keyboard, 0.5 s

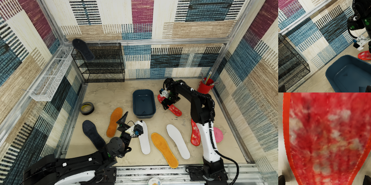R 216 852 553, -4 100 2, 79 2 62, 92. L -44 628 327, 34 -5 94, 78 57 -25, 91. Camera 866, -2 78 63, 100 2 0

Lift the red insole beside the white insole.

R> d1 f13 s2
